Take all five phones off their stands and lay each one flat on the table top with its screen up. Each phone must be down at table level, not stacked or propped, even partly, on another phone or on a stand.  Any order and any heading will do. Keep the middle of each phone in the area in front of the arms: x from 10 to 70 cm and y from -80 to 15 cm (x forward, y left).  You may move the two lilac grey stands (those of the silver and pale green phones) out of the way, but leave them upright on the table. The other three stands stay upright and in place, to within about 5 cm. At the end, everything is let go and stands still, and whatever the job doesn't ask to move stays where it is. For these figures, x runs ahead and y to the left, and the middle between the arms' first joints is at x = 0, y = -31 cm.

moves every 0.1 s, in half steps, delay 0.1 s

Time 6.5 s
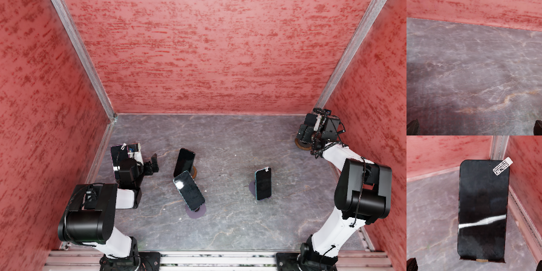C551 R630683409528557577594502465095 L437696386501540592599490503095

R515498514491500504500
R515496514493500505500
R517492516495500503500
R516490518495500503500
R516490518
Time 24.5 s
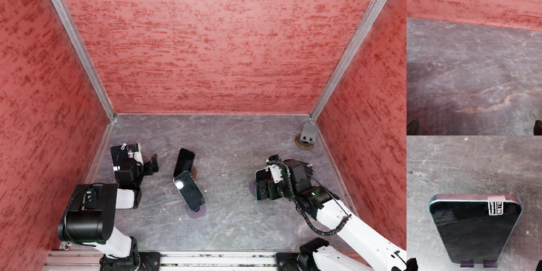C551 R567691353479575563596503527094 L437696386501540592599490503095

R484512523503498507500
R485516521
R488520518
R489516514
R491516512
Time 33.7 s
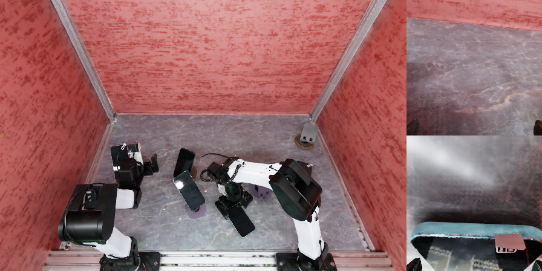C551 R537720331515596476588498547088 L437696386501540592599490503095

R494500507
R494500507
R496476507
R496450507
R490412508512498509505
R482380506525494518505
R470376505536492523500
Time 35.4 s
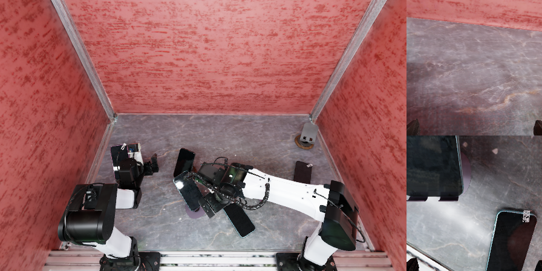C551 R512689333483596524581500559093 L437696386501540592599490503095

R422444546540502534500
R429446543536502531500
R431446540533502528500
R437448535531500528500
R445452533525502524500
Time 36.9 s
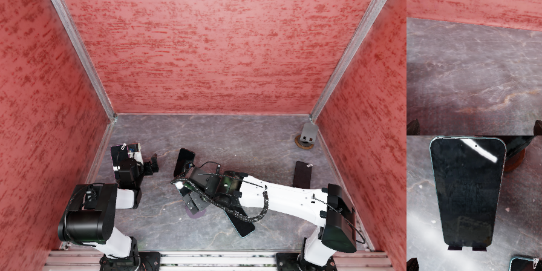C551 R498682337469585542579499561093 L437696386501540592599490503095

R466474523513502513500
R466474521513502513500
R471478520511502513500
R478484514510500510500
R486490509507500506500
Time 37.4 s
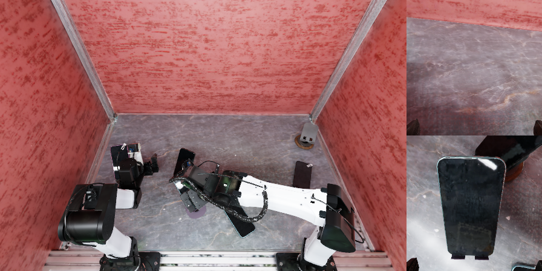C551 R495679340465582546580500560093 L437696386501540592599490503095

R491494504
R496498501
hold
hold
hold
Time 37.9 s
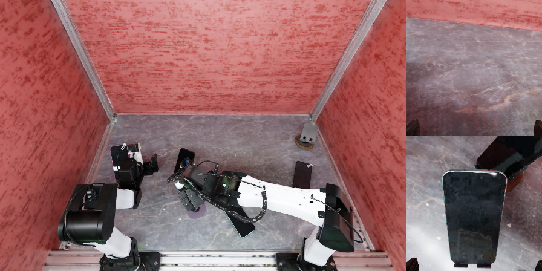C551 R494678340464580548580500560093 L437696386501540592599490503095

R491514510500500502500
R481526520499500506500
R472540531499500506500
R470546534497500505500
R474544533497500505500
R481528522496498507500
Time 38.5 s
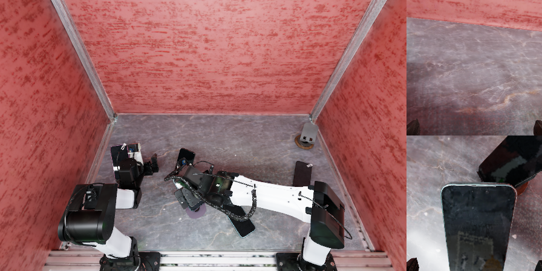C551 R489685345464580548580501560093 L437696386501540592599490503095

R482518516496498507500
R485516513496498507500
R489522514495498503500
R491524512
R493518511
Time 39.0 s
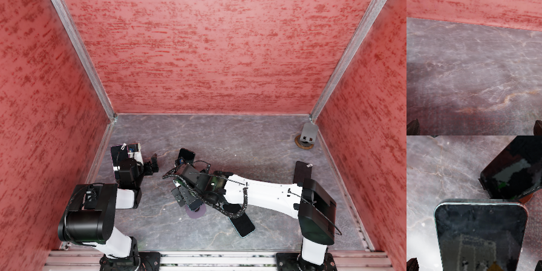C551 R486688347462579549580502560093 L437696386501540592599490503095

R491514512
R489512512497498503500
R489512514497498503500
R492510508
R496504507495498503500
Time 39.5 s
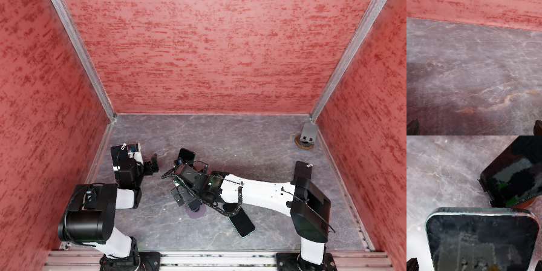C551 R485691349462579549580501560093 L437696386501540592599490503095

R497500505495498505500
R497500503495498505500
hold
hold
hold
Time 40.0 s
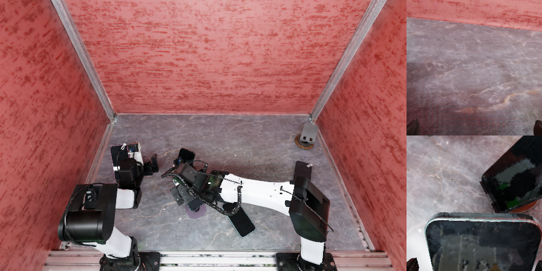C551 R484691349461579548580503560093 L437696386501540592599490503095

hold
hold
R500502498500500500460
R502502500500500498460
R502502500500500498470
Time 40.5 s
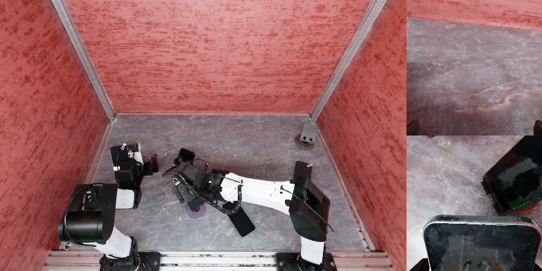C551 R484691350460579546579505561071 L437696386501540592599490503095

R502502500500500498474
R504502501500502498474
R504502501500502498474
R498490508
R493478515
R490462518
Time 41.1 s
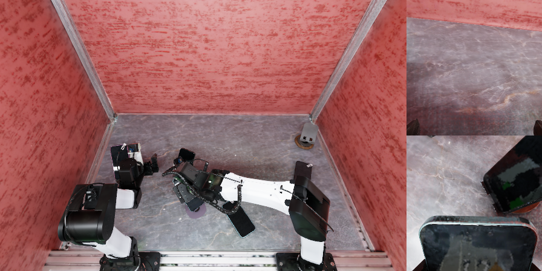C551 R484691350460580546579504561071 L437696386501540592599490503095

R489448520
R497440514
R503440505
R506460499
R509476498
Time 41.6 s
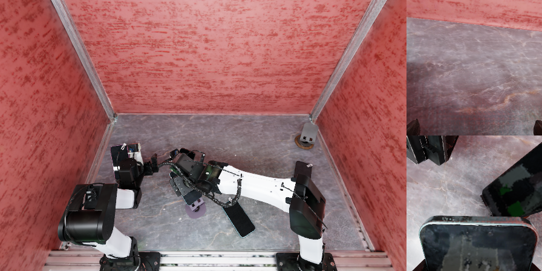C551 R482683353460579547580504560071 L437696386501540592599490503095

R506484499
R504484501
R500480502
R500480502
R500480502
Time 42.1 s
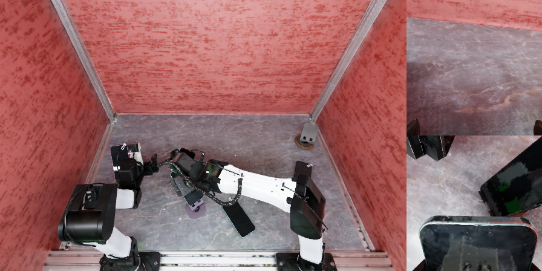C551 R483683352462580546580503560071 L437696386501540592599490503095

R500482502
R500486502
R500486500
R500488500
R500488500
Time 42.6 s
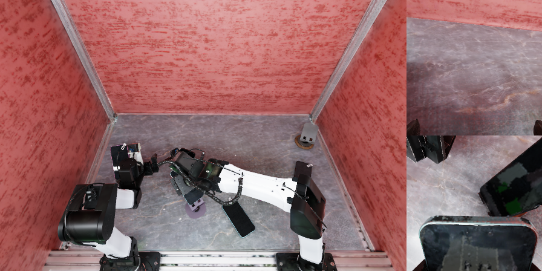C551 R483682352462580546580503560071 L437696386501540592599490503095

R500488500
R498488500
R500488500
R500490500
R500492500
R500496500
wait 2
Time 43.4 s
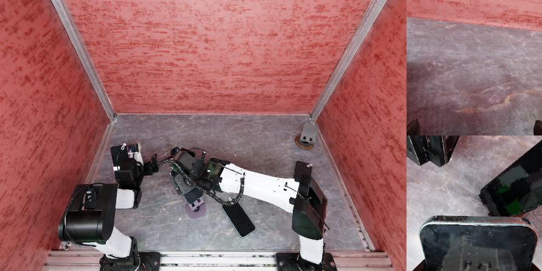C551 R483680352461579547580504560071 L437696386501540592599490503095

hold
R523500507497498497490
R546496515494496492490
R573498521489494487490
R590506520484490482490
R591518513481488477490
R590538508476484472490
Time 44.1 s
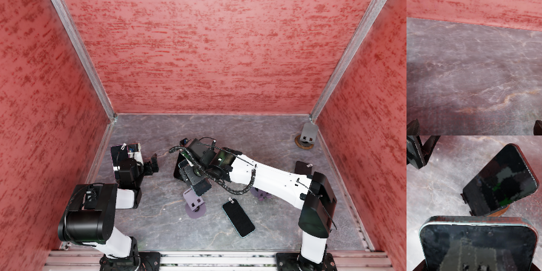C551 R494676360463582544580504560071 L437696386501540592599490503095

R589550506472482469490
R588550508470480469490
R581554514470480471490
R571562520470480471490
R565580521466480470490
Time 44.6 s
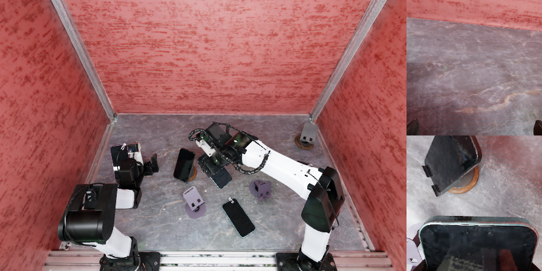C551 R511677367472590534576499565071 L437696386501540592599490503095

R559602522462480467490
R554610523460480466490
R550608524462482467490
R540610523464482469490
R536614521465484472490
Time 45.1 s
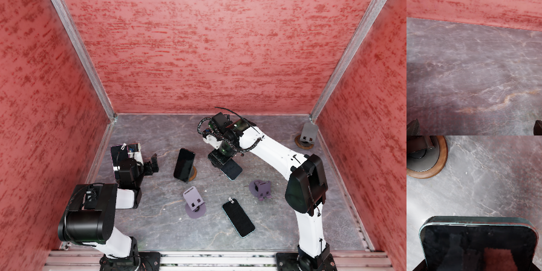C551 R520690379484597520571497571071 L437696386501540592599490503095

R533616516465486474490
R529616507468488478490
R524610495473492482490
R520600486476494486490
R514584485480496489490
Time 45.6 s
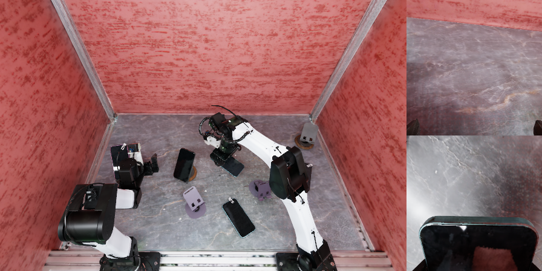C551 R523703386491599512567497575071 L437696386501540592599490503095

R512584484482498490490
R513586480482498490490
R514586476482498490490
R516586473480498489490
R519584470478500489490
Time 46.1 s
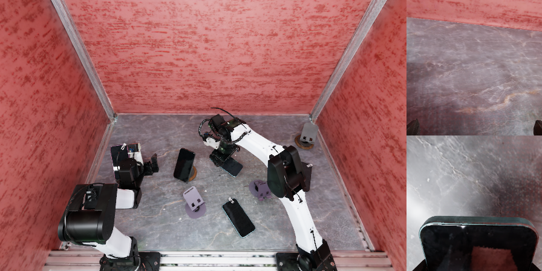C551 R522706388490599514566496575071 L437696386501540592599490503095

R520584468478500489490
R520586466478500489490
R518586465478500489490
R518582465478500489490
R518578465478500489490
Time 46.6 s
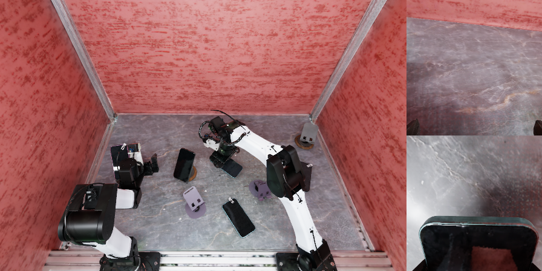C551 R522709389490598514566496575071 L437696386501540592599490503095

R519574463478500489490
R519572463478500489490
R519570461476500488490
R519568461476500486490
R521568462476500486490
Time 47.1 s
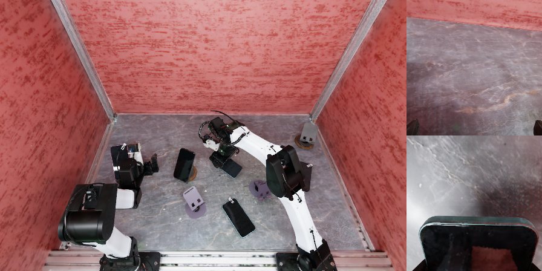C551 R522711389490599514566496575071 L437696386501540592599490503095

R519560463478500489490
R515538469483500492490
R508512481491500496490
R501496494
R498494498
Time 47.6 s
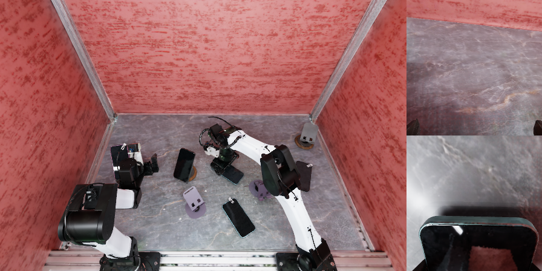C551 R525720384495600504566500575071 L437696386501540592599490503095

R498494502
R497494503
R497494503
R497494505
R495494505
R495494505
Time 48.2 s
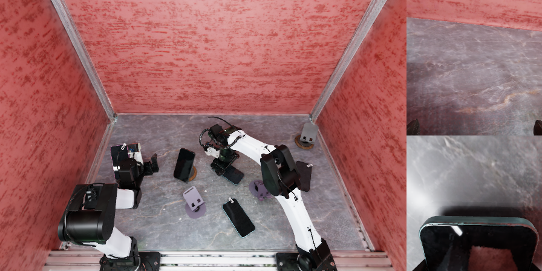C551 R525719384495600504566500575071 L437696386501540592599490503095

R497496503
hold
hold
hold
R500500500502500500518
R500500500502500500518
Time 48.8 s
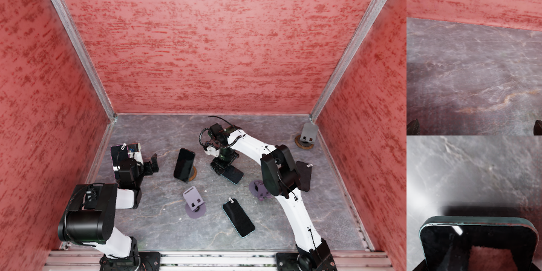C551 R525719384495600504566500575072 L437696386501540592599490503095

R500500500502500500516
hold
hold
hold
R500480498 L507482489
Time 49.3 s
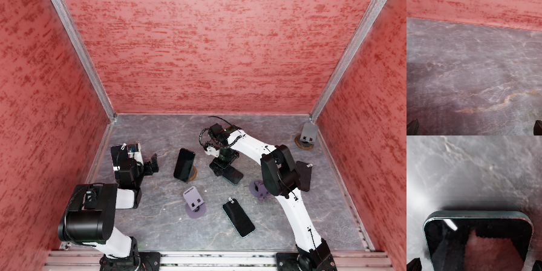C551 R525719384495600504566500575088 L437696386501540592599490503095

R500456500 L514462476498500500500
R512422503 L500448463484496500500
R521392505 L486448454469490501500
R544386506503500503507 L467476458455486500500
R569396503503500503507 L456506459447486500500
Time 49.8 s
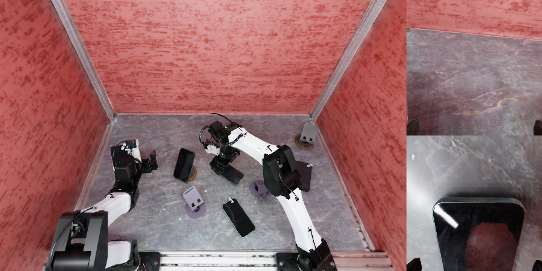C551 R526711384495600504566500575091 L437680383500541591599491504095

R571422502 L456540459445488500500
R573444496 L451544456443488499500
R570460489 L451528456445490500500
R550474487495496497500 L462512467459492501500
R543474491 L464514469459494501500
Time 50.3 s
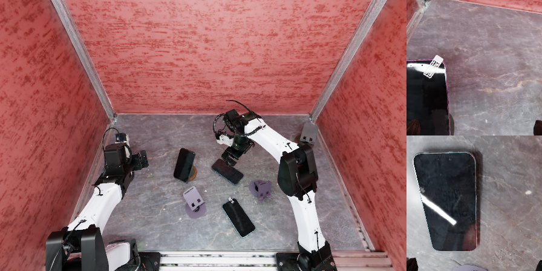C551 R540700385495600505567500574094 L426682378491563577598493517095

R534474493 L465526465455496500500
R530476493 L464522469459496499500
R524478493 L467514472466496498500
R516482493 L476514472469498499500
R510486494 L477514474474498498500
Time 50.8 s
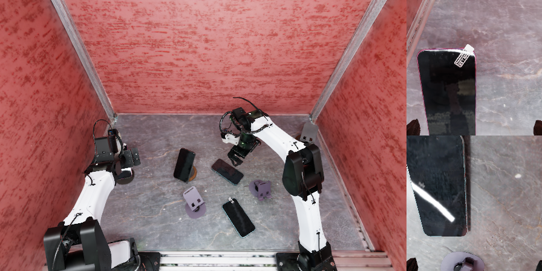C551 R543698385495600505566500575094 L419684375488577563597497522095

R508488492 L479512477476500499500
R508488494 L488510481482500498500
R508488494 L489506485484502498500
R507488495 L489506485486502499500
R507490497 L483502486486500499500
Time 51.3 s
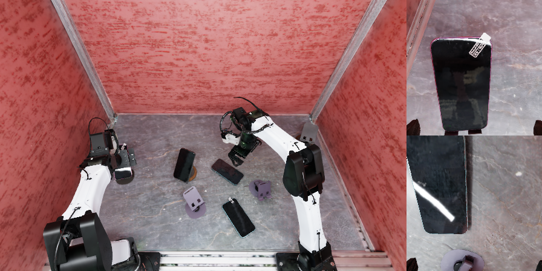C551 R544697385495600505566500575094 L416685372488582556597499523095

R504496499 L483502486486500499500
L488504489488500499500
L494504488490502498500
L500506490492502498500
L500504492494500499500
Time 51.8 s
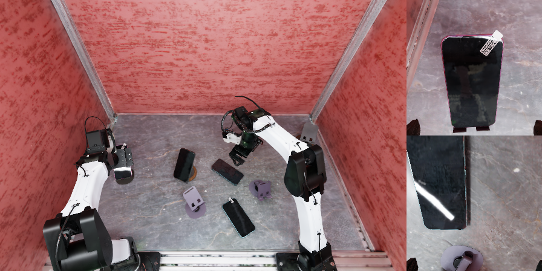C551 R544696384495600505566500575094 L413685371487584553597500524095

L499502494
L499502494
L499500494
hold
hold
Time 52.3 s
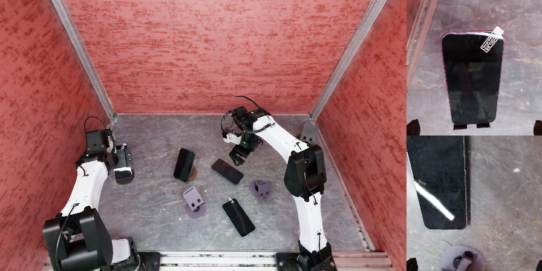C551 R544696384495600505566500575094 L414685371487585551597500524095

hold
hold
hold
hold
L494510517502498502500
L490522533503494507500
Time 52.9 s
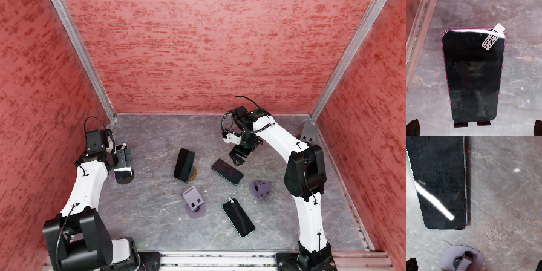C551 R544696384495600505566500575094 L413685370488586550597500524095

L485534550504492509500
L483530556508490512500
L484522554510490510500
L486508542512490509500
L486504536511492507500
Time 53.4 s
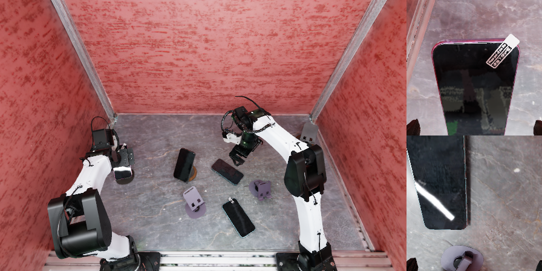C551 R544696384495600505566500575094 L411694377483586548596504526095

L489504532511494507500
L491508531507494504500
L492506527507496504500
L494502525507496504500
L494500525507496504500
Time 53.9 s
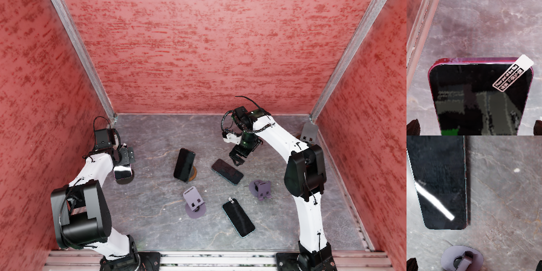C551 R544696384495600505566500575094 L409696380482585549596505527095

L494502525508496502500
L494502525508496502500
L496500519508496502500
L498494516508496502500
L499492514508496502500
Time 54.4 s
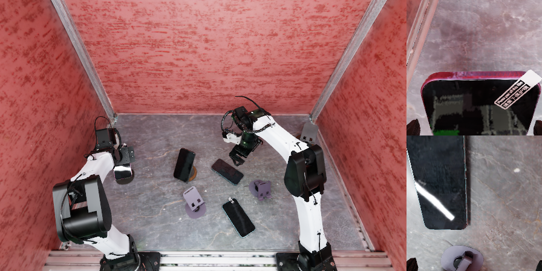C551 R544696384495600505566500575094 L408698383481585549596505528095

L499492512506496501500
L498492510506496501500
L498494510506496501500
L498496508
L501498504
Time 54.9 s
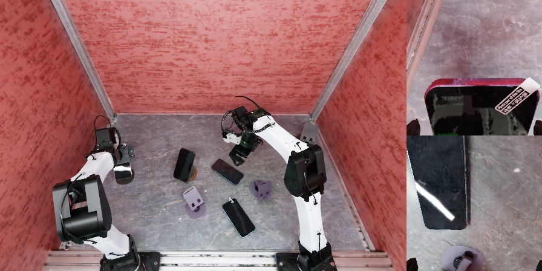C551 R544696384495600505566500575094 L408697384480584551596505529095

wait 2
L500504498
L501504496
L501504496
L501504496
L501504496
L501504496
L501504496
L501504496498500500460
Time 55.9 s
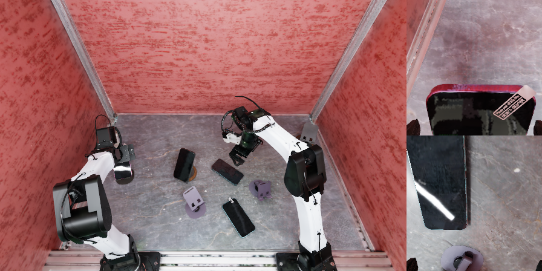C551 R544696384495600505566500575094 L408697385479583552595505530095

L501504496498500500460
L501504496498500500469
L501504496498500500474
L501504496498500500474
L501504496498500500474
